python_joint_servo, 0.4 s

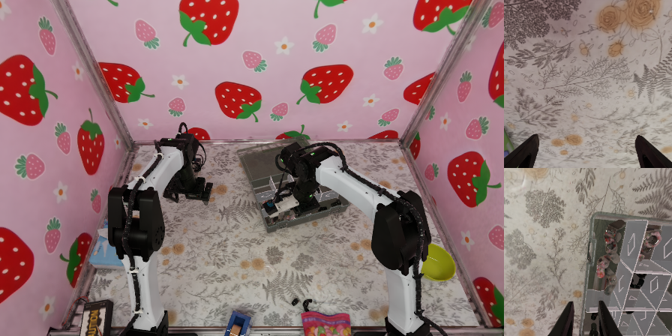R joints 32 118 103 -70 -5 -81, 347 -73 121, 3 12 -99, 92 38 7, 26. L joints -7 121 103 -73 -1 0, 402 256 102, 0 0 -100, -12 -99 0, 96. Camera -124 46 900, 64 1 -77, 0 -100 -2
right.servo_j([0.562, 2.061, 1.794, -1.218, -0.085, -1.409])
right.gripper.move(0.026)
left.servo_j([-0.130, 2.110, 1.801, -1.267, -0.012, -0.004])
left.gripper.move(0.096)

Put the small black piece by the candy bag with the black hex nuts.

right.servo_j([0.880, 1.742, 1.387, -1.162, 0.061, -1.261])
right.gripper.move(0.025)
